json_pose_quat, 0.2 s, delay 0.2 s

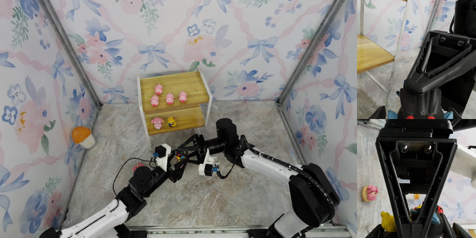R 264 51 242, -17 97 -15, 19 18 96, 68. L 256 63 238, 70 -71 -5, -68 -69 26, 63. Camera -79 63 907, 61 1 -79, -1 -100 -2
{"right": {"position": [0.264, 0.051, 0.242], "rotation": [0.128, -0.016, -0.759, -0.638], "gripper": 0.068}, "left": {"position": [0.256, 0.063, 0.238], "rotation": [0.345, 0.698, -0.190, 0.598], "gripper": 0.063}}

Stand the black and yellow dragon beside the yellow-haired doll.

{"right": {"rotation": [0.128, -0.015, -0.759, -0.638], "gripper": 0.063}, "left": {"position": [0.259, 0.059, 0.251], "rotation": [0.350, 0.686, -0.190, 0.608], "gripper": 0.051}}
